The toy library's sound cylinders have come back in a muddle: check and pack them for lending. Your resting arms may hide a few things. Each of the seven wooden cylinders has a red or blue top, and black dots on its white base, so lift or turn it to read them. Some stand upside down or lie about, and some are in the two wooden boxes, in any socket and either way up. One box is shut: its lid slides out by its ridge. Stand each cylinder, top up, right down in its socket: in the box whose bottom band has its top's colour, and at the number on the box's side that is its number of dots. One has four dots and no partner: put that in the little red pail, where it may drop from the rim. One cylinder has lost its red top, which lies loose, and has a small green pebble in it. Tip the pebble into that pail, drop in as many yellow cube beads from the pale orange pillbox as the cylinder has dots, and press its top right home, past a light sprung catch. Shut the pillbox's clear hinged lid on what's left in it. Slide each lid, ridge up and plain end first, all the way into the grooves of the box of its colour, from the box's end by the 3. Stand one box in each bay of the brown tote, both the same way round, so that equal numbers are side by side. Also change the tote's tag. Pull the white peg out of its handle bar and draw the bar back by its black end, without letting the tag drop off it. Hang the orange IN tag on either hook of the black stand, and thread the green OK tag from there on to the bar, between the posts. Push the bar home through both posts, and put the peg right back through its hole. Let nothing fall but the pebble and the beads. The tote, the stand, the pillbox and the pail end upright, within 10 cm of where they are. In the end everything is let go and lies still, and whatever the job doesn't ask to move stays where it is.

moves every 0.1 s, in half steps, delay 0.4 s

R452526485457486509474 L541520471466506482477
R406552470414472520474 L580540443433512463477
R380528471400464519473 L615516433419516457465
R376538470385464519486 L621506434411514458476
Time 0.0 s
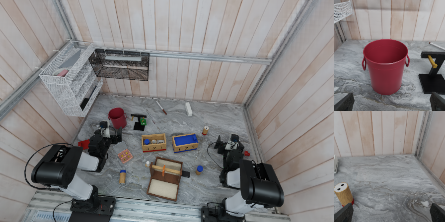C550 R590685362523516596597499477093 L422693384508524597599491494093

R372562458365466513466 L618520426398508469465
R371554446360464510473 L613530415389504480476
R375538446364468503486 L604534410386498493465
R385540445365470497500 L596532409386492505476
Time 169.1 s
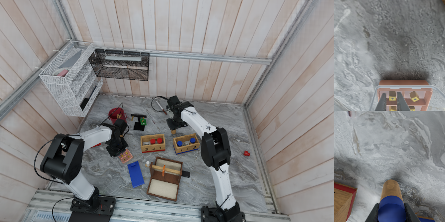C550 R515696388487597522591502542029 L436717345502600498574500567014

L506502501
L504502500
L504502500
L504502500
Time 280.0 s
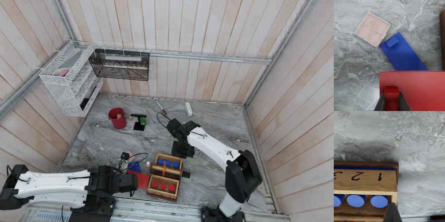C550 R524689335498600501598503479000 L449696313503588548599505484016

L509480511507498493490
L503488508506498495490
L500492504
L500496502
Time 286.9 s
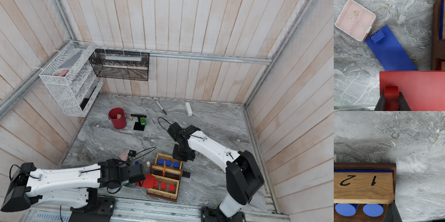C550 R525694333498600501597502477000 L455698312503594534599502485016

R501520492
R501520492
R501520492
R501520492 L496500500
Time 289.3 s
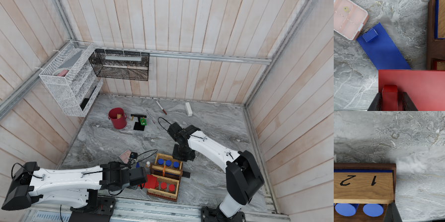C550 R525694333498600501597502477000 L458701310507594534599498485027

R501520492 L534488494498500496500
R501520492 L540488493497498492500
R501520492 L555486492497498490500
R501520492 L569484488497498488500
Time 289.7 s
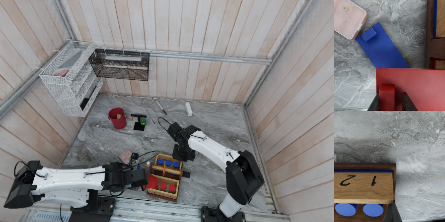C550 R525694333498600501597502477000 L459700310504594535599501486027

R501520492 L587484484497500488500
R501520492 L587486484499498488500
R501520492 L579488485499498490500
R501520492 L561490489
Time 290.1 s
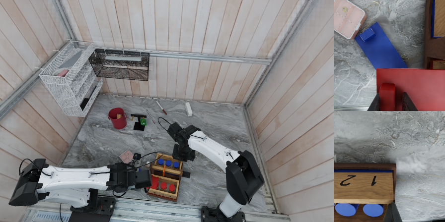C550 R525694333498600501597502477000 L463700309502594535599503486027

R501520492 L547492493498498498500
R501520492 L530492497
R501520492 L524492497
R501520492 L522494496
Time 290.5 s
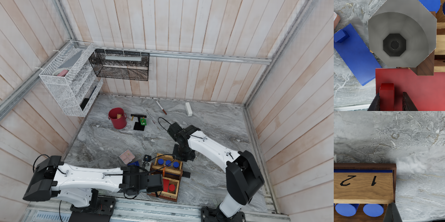C550 R525694333498600501597502477000 L476699306507594534599498485027

R501520492 L523494493
R501520492 L521494494
R501520492 L518494496
R501520492 L518494496
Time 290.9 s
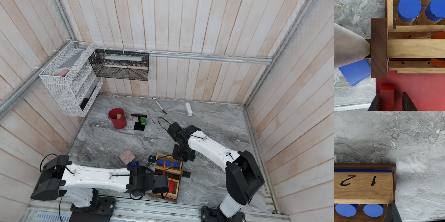C550 R525694333498600501597502477000 L481698306508594534599497486027

R501520492 L516496496
R501520492 L514496496
R501520492 L510496497
R501520492 L510496497
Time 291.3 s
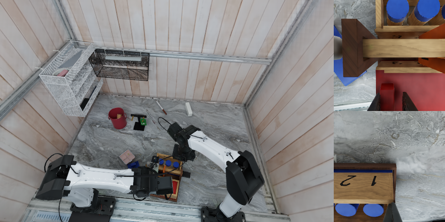C550 R525694333498600501597502477000 L484698305508594534599497486027

R501520492 L510496497
R501520492 L510496497
R501520492 L510496497
R501520492 L510494499
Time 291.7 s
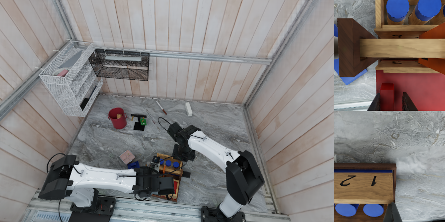C550 R525694333498600501597502477000 L483698305506594534599499486027

R501520492 L510494499
R501520492 L510496499
R501520492 L510496499
R501520492 L510498499
R501520492 L510498499
R499520492 L508498499
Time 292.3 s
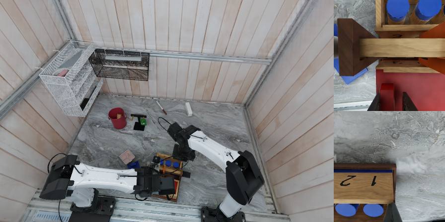C550 R525694333498600501597502477000 L483698305505594534599500486027

R501520492 L508498499
R506488495 L500500500500500498516
R512458499 L490502501500500500516
R510458499 L486502502500500504508
R508468497 L476504505501500508500
R511486489 L476504505501500508500
R511492487 L476504505501500508500
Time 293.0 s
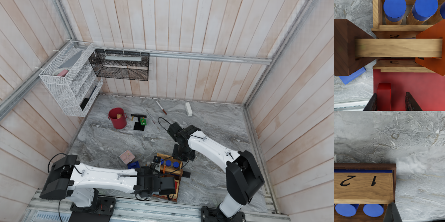C550 R525693333498600501597502477000 L485698304507594533599497486043

R509492491 L476504505501500508500
R507492493 L476504505501498508500
R506492495 L469478489500508514500
R504494496 L459450474498518520500
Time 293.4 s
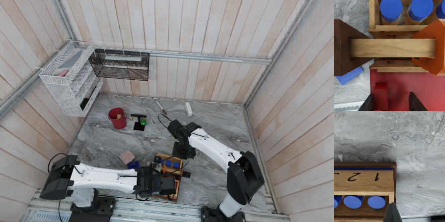C550 R525690334498600501597502477000 L485698304507594533599497486043

R495454472511466507500 L424422483494544521500
R488418449519432510500 L387406497492566519500
R480408428523408511500 L358426526493588523492
R477424418523396509500 L348460545493602531492
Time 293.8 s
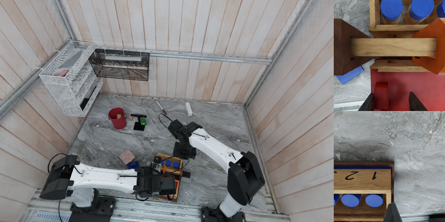C550 R526689334498600501597502477000 L484696303506594533599499483043

R477464420520396502500 L367522566495606541500
R477494422518394498500 L392560577493608545500
R471514423518394496500 L423600587485598542500
R468518427520394498500 L453616596478590535500
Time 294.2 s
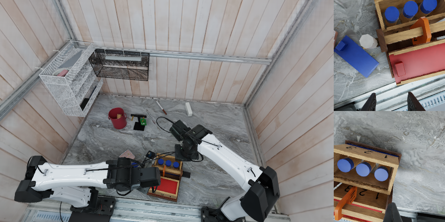C550 R523673326486598513598512515000 L470680307518595527588497453035

R458532432522394501500 L476632591469574528500
R453546437523396503500 L491636582464558520500
R464580436514404496500 L501592546475542509500
R474606432507412487500 L504544522488528501500
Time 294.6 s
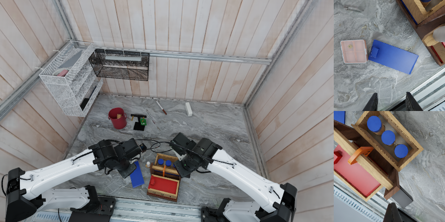C550 R520672314482598512577506564000 L452690325505599516566509425035

R479582456503442492500 L509504505497518494500
R478544480504466500500 L506498497498510496500
R472512501503486508500 L501496494498506498500
R476506505503494506500 L499496492
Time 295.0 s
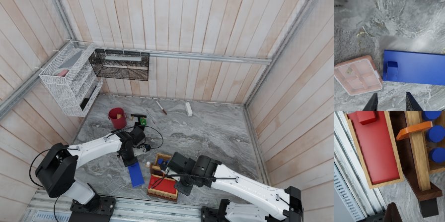C550 R516683302481598508536499593000 L450707335495600501548503412035

R484508502 L497498494
R486508500 L497498494
R488508501 L497498494
R494508499 L497498494
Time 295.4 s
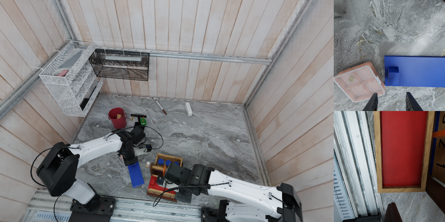C550 R514688299482598507523498597000 L451708336497600501545502411035

R498504498 L498498496
R500502496
hold
hold
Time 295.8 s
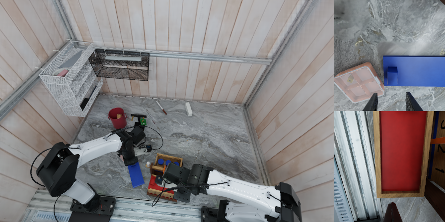C550 R512688300481598507523497597000 L451707336498600501544502410035

hold
hold
L502512502500500500492
L504524502500500500492
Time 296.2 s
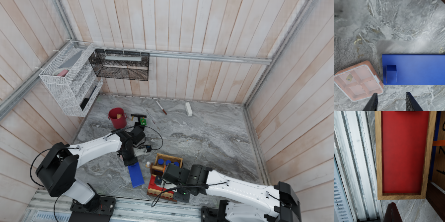C550 R512689299481598507522497598000 L451707335497600500544501410035

L506534499500500500495
L504546498
L499542494
L500532496
L500522498
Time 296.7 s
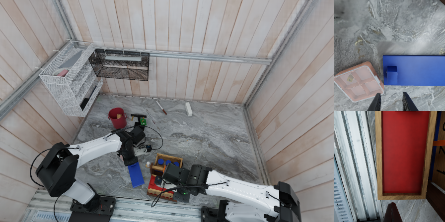C550 R512689299481598507522497598000 L451708336498600502544502410027

L500528496
L497536494
L495540493
L495536493
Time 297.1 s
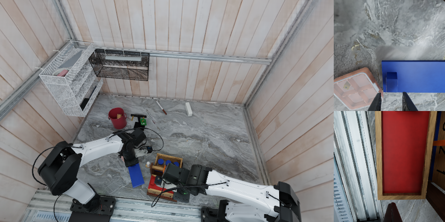C550 R512689299481598507522497598000 L452710336498600502543502410027

L497534494
L497534494
L495538493
L495538491
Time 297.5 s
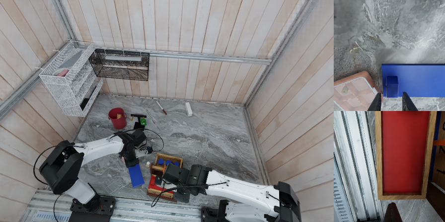C550 R512689299481598507522497597000 L452713336498600501543502410027

L495530493
L495524493
L495522493
L495522493
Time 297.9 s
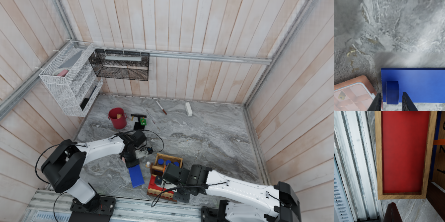C550 R512689299481598507522498597000 L452715336498600502543502410027

L493522491
L493520491494500505500
L493516491
L498510496
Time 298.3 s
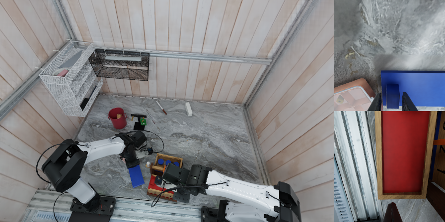C550 R512689299481598507522498597000 L452716337499600502543502410027

L500504498
hold
hold
hold
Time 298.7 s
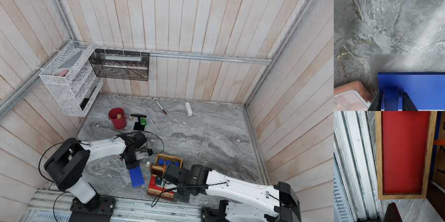C550 R512689299481598507522498597000 L451718335497600500543501410027

hold
R502510498 L498500500500500500482
R502520496 L498500500500500500482
R502528496 L500500500500500500491
R498530496 L500500500500500500493
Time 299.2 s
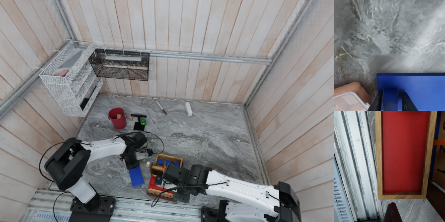C550 R512689299481598507522498597000 L452718335497600500543501410027

R494528501 L493480489496500502493
R492528503 L487460477493502507493
R492520503 L481434490497492506490
R492516503 L481410510502484502490
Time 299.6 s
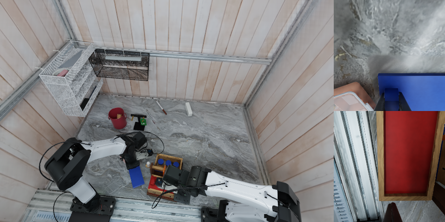C550 R513692298483598506522498598000 L452718335497600500543501410016

R493514505 L476410535508458499490
R492516503 L464422540508438501490
R492516503 L456436539504428504490
R493516505 L458440539504426504490
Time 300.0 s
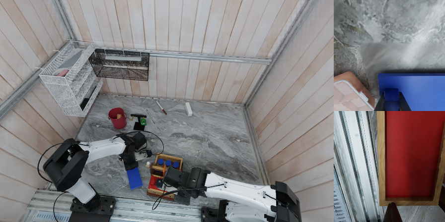C550 R513694298482598506522498598000 L450713333494600497545500410016

R493516505 L470440538508422503490
R492514503 L480444533509420505490
R492516503 L487450524507418505490
R493516505 L489452523507416505490
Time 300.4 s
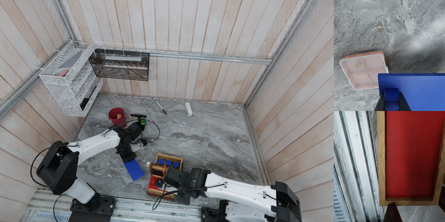C550 R513694298482598506522498598000 L445704338496600497570501429016

R492516503 L496462519505426506490
R492516503 L504472514505438506490
R493516505 L519484504503460506490
R492516503 L528490499503478506490
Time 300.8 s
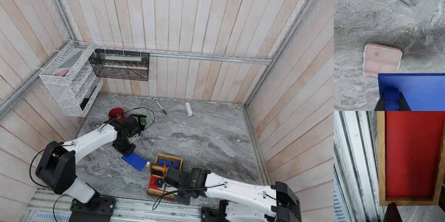C550 R513694298482598506522498598000 L445698341497600498592502460016

R492514503 L540494495505490506490
R493514505 L542494497506494503490
R493516505 L527492505506494503490
R492516503 L512488513508494503490
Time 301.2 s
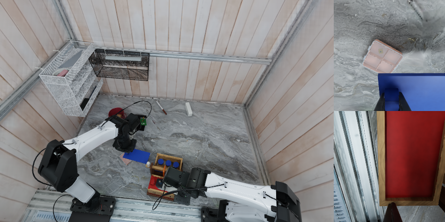C550 R513694298482598506522498598000 L448696340496600497598503482016

R492514503 L502486518508494501490
R493516505 L500484518508496501490
R493516505 L500484518508498501490
R492516503 L500484518508498501490
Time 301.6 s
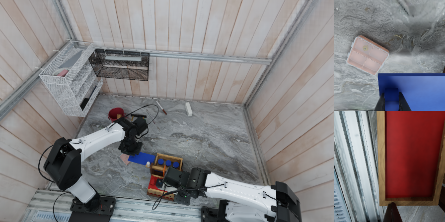C550 R513694298482598506522498598000 L454698337495600495598504483016

R492516503 L498488514506498501490
R493516505 L495494509
R493516505 L494498503
R492516503 L496498502
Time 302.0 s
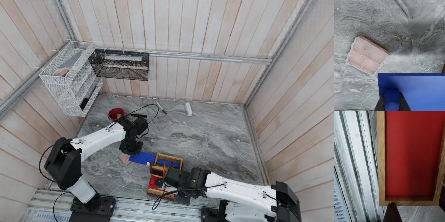C550 R513694298482598506522498598000 L454697338496600497599504484016

R492516503
R493516505
R493514505
R492516503
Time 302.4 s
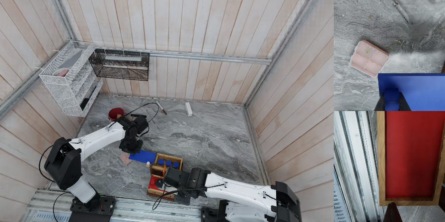C550 R513694298482598506522498598000 L454696339495600499599505485016

R493516505
R493516505 L504502496
R492516503 L507502491502498500490
R493516505 L515502490
R493516505 L521504492
R492516503 L519504492
R492516503 L514504496
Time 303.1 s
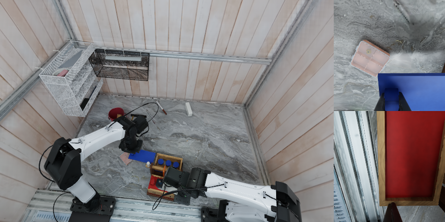C550 R513694298482598506522498598000 L454696340495600499599505486016

R493516505 L510510501502500498490
R493516505 L510518501502502496490
R493516505 L510518501
R492516503 L508518497
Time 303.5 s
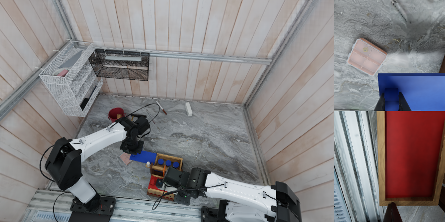C550 R513694298482598506522498598000 L456696338494600499599506487016

R492516503 L515516494
R493516505 L521514494
R493516505 L525514493
R493514505 L531512492497502494490
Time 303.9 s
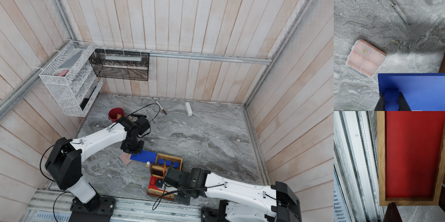C550 R513694298482598506522498598000 L456696339495600500599505487016

R493516505 L535508492499502492490
R492516503 L539508491499504492490
R493516505 L537508492499504492490
R493516505 L538510494497506492490
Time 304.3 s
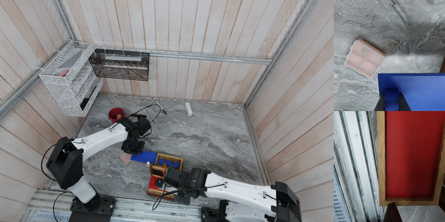C550 R513694298482598506522498598000 L456697339494600500599506488016

R492516503 L538512494497506490490
R493516505 L538512494499506490490
R493514505 L538512494499506488490
R493516505 L538512494499506488490
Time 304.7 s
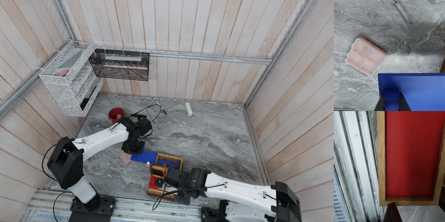C550 R513694298482598506522498598000 L456696338492600499599508489016

R493516505 L538512494499508488490
R493516505 L538512494499508488490
R493516505 L538512494499508488490
R493516505 L526510497499508490490
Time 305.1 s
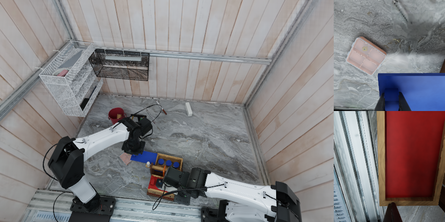C550 R513694298482598506522498598000 L456696338491600499599509490016

R493516505 L518508498499508490490
R493514505 L512506499499508492490
R493516505 L508504501499510492490
R493516505 L504504500499510492490
R492516503 L500502500499510494490
R493516505 L496500500499508494490
R493516505 L494500497500506496490
R492516503 L495500494500506496490
R492514503 L499500492500506496490
R493514505 L501500492500506496490
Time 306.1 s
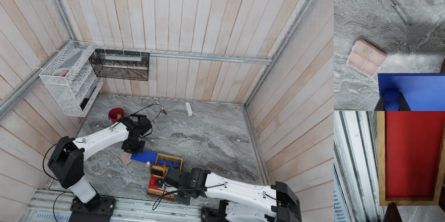C550 R513694298482598506522498598000 L456696339492600499599507487016

R493516505 L501500492499504494490
R493516505 L501500492500504496490
R493516505 L501500492
R492516503 L504500496
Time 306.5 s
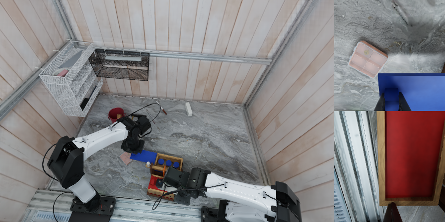C550 R513694298482598506522498598000 L456696340492600499599507486016

R493516505 L504500498
R493516505
R493514505
R493516505
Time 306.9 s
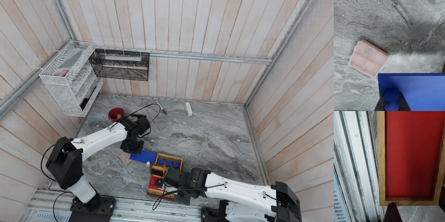C550 R513694298482598506522498598000 L455696339493600500599507485016

R493516505
R493516505 L502498498
R493516505 L502496498
R493516505 L510496497
